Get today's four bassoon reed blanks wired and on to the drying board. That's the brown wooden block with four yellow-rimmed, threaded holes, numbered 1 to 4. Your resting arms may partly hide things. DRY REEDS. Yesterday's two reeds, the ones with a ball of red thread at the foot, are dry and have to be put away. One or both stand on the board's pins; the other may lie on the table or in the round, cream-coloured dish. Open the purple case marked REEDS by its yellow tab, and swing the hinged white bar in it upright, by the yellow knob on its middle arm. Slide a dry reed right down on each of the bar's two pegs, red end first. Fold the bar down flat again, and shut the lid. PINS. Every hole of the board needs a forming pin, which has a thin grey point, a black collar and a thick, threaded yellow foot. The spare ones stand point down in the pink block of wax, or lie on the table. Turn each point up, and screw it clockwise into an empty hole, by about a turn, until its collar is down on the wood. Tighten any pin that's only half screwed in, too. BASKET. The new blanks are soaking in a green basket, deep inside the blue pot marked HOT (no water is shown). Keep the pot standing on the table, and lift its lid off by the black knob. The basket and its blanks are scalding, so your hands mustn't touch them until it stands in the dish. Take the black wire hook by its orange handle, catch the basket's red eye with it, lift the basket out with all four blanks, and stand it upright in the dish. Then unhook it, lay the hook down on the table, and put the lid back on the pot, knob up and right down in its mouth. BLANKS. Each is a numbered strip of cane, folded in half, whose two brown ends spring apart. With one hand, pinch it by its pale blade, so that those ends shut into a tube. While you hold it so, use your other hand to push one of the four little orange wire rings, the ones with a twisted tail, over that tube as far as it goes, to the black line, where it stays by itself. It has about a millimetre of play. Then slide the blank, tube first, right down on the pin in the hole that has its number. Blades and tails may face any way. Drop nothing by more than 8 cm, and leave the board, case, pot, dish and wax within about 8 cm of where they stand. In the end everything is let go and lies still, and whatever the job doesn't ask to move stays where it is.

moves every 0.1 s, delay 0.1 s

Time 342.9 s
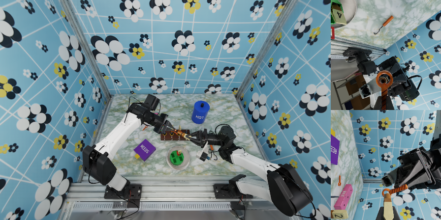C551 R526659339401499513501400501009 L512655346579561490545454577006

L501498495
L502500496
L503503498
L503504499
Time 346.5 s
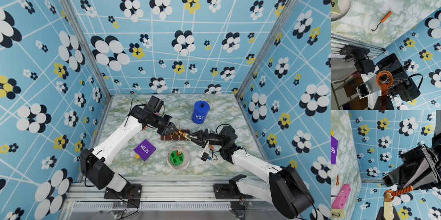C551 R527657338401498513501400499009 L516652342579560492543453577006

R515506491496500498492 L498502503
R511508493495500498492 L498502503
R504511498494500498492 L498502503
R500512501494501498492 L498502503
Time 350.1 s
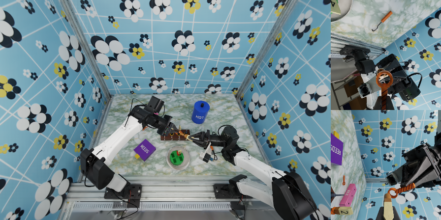C551 R529660337401501513499400504009 L516653342579561493543453577006

R495490505504500502492
R494490504504500502492
R494490504503500501492
R494489503503500501492
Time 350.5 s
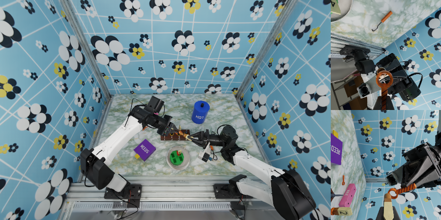C551 R528659338401501513499400504009 L516653342579561493543453577006

R494489504503500501492
R494492504
R494494505
R494496505
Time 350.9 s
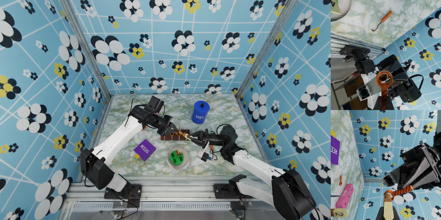C551 R527658338401501513500400502009 L516653342579561493543453577006

R493496506
R493496506
R493495505
R495494503 L502498498
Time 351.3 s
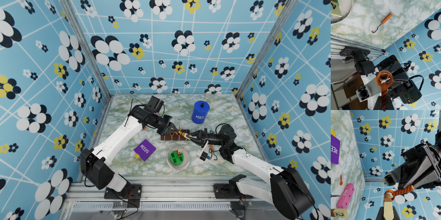C551 R526659339401501514499400503009 L516653343579562494543453577006

R495494502 L502497498
R496494502 L502497498
R496494502 L502497498
R497495502 L502497499
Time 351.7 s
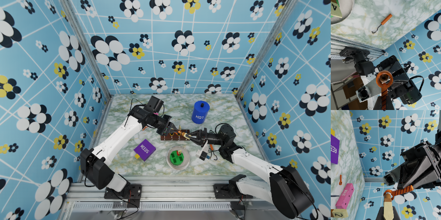C551 R526658340401501514500400503009 L516653343578562494543453577006

R498497501 L502498499
R500498501 L502498499
R500498501 L501498499
R500498501 L501498499
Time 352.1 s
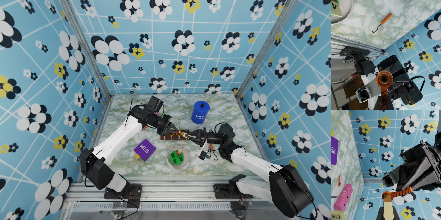C551 R525658340401500513500400502009 L516653343579561494543453577006

R500498501 L501498499
R500498501 L501498499
R500498501 L501498499
R500500500500500500492 L501498499
L501498499
L501498499
L501498499
L502500499498503495495
L502501498495505491495
L502501497493508488495
R500503500 L503502496492510486495
R500504499 L504503496491511485495
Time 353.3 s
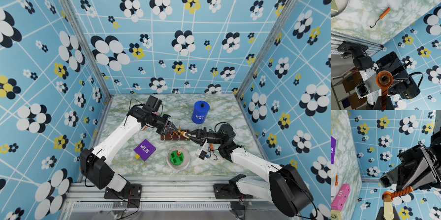C551 R525657340401499513501400500009 L515652343582556490541453578006

R500505499 L504504495490512485495
R500505499 L505504495490512484495
R500505500 L503505496490511484495
R501505500 L501505497493507489495
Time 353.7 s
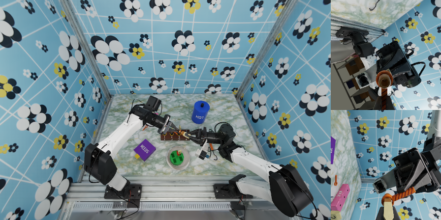C551 R525656340401499513501400500009 L517651341588542477543454577006

R501505500 L501505498495504493495
R501504500 L501504498497502497495
R501504500 L501504499498501498495
R501504500 L502505498497500498495
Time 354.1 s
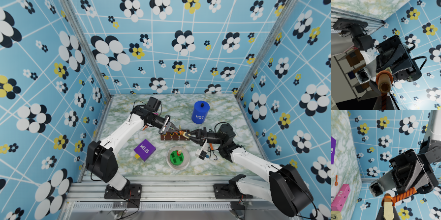C551 R525657340401499513501400500008 L518651341589536472543453577006

R501504500 L503505498
R500503499 L504503497
L504501495
L505500494
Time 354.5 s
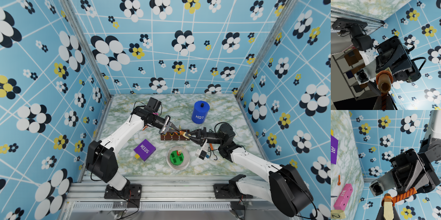C551 R525658340401501514500400502008 L518653341589535472542455579006

L506500493
L507499493501502498495
L508499492502503498495
R499499498 L508499492502503498495
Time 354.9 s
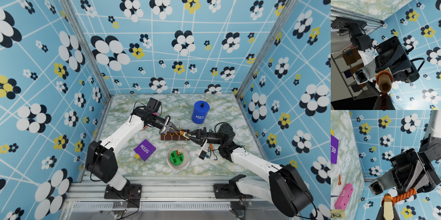C551 R525658340401501514499400503008 L519653342590535473541456580006

R499499498 L507499491502503498495
R498499498 L507499491502503498495
R498499498 L506499491502503498495
R498499498 L506499491502504498495
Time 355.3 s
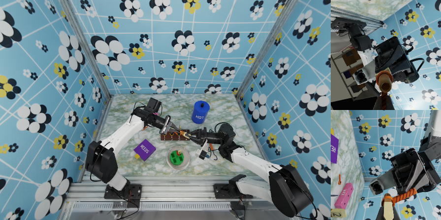C551 R525658340401501514499400503008 L519653342590535473541456580006

R498499498 L506499491502504498495
R498499498 L506499491502504498495
R498499498 L506499491502504498495
R498499498 L506499491502504498517
R498499498 L506499491502504498517
R498499498 L505499492501503498513
R499497499 L499503501
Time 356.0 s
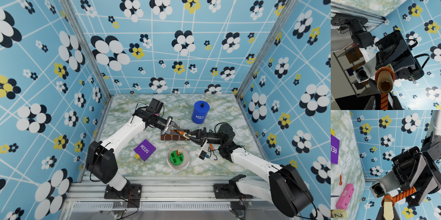C551 R525658340401501514499400504009 L521652339589533469543455578021

R499497499 L497505503
R500497499 L497507503500498502500
R500496499 L497507502499498503500
R500496500 L497506502499498503500
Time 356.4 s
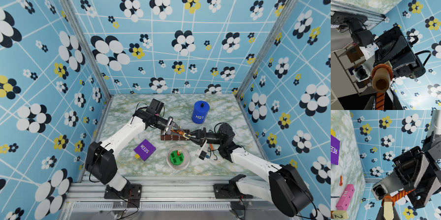C551 R525658340401501513499400504009 L522651338590532469543453577021

R500498500501500501492 L494506502499499503500
R500500501499501500492 L492507501498500503500
R497503509490503498492 L485507503498500503500
R493506517482505497492 L480506505499501503500
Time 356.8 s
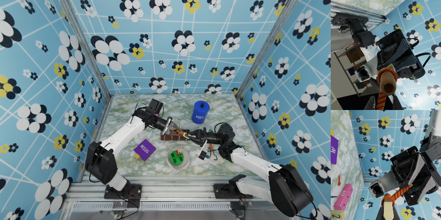C551 R525658340401501514500400503009 L520652338589533469543454577021

R485506532468510494492 L471508507504502504500
R479504545457514493492 L465511507509503505500
R474505552449519491492 L458523503520507508500
R473511555443522489492 L452534499530509512500
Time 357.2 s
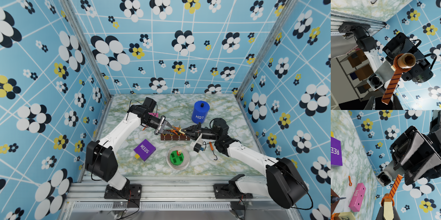C551 R519658349402510520497404529009 L510654342589537473544450575021

R474519549440525487492 L450544499542514517500
R476523545439527485492 L448551500549518520500
R479528535441529483492 L450553508553522522500
R483531529443531482492 L452553519554525523500
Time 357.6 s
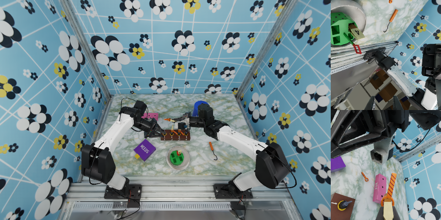C551 R508659366410532529499432573009 L496665343581556484557432546021

R489535518446534480492 L454554534552527525500
R493536512449536479492 L455554546552529526500
R499535503453537477492 L454553557550530529500
R504534498457538475492 L452556565547530532500
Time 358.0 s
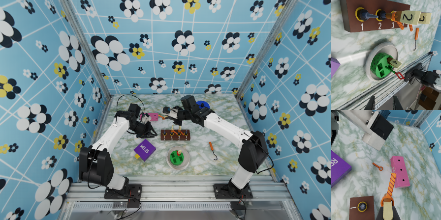C551 R499665375427561532517472594009 L483679352565576501576435496021

R510532491463538474492 L449557570543528536500
R514530487467538474492 L446556573540526537500
R514528485474533477492 L448551567533522535500
R513524487480529481492 L450546561527518533500
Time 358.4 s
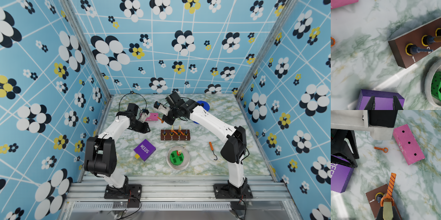C551 R495671375452583529545495589009 L469696370544588520584468455021

R511523490487521486492 L462536543518513525500
R508519494492514491492 L472529528510509518500
R506516497495508495492 L483518515505505511500
R504512499497504498492 L489512508503503508500
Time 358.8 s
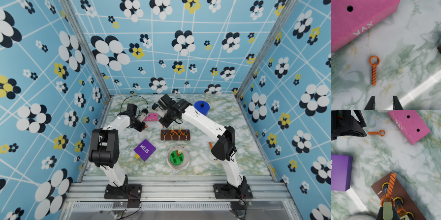C551 R496677372467591526561499579009 L459706382529591531581495442021

R504511499497502498492 L493509505501502505500
R504511498497501498492 L494509503500501504500
R502505499 L495509502499500504500
R502504499 L495509501499500503500
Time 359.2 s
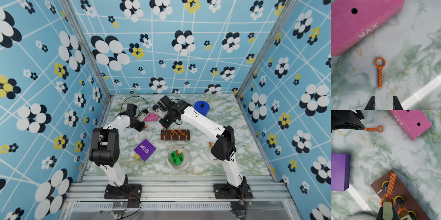C551 R496679372469592525563500578009 L458706384527591533580499440021

R502503500 L496508501
R502503500 L497505500
R502503500 L498503500
R502503500
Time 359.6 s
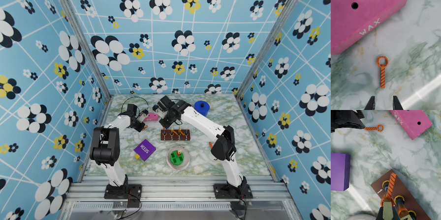C551 R496680372469592525563500578009 L457708384525591532580500440021

R502502500
R502502500
R501502500
R501502500
R501502500
R501502499
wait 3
R501502499
R502504499
R502505499
R500504500
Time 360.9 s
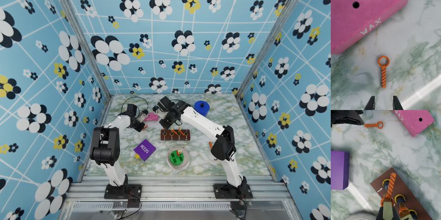C551 R497682371471593523563500578009 L457708384524591532580500440021

R497499502503500502492
R496497504503500502492
R497496504503500503492
R497493504503500503492
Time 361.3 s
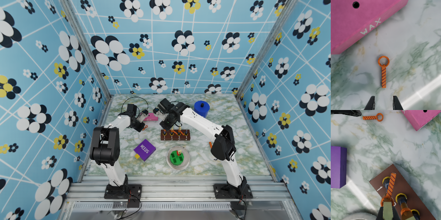C551 R498685370473594522563500578009 L457708384524591532580500440021

R497494504503500503492
R497493503503500503492
R497494503503500503492
R497494503503500503492
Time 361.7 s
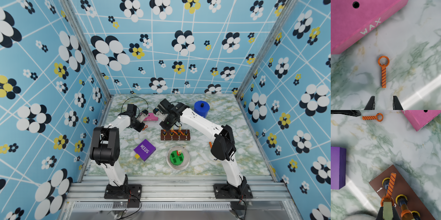C551 R498686370473594522563500578009 L457708384524591532580500440021

R497492503504500503492
R497492503504500503492
R497492503504500503492
R498490504504500504492
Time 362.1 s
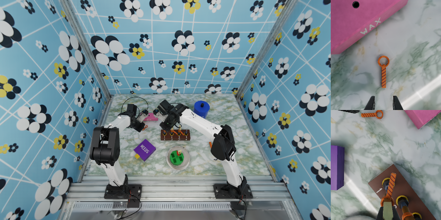C551 R498688370473594521563500578009 L457708384524591532580500440021

R498490504504500504492
R498490504504500504492
R500500500500500500492
hold
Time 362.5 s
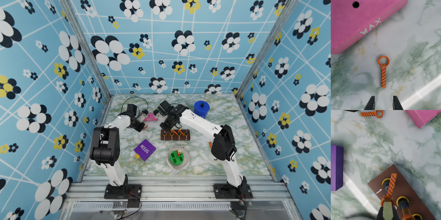C551 R498689370473594521563500578009 L457708384524591532580500440021

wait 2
R501498499
R502496498499500499492
R503491497
R503486497
R502481499
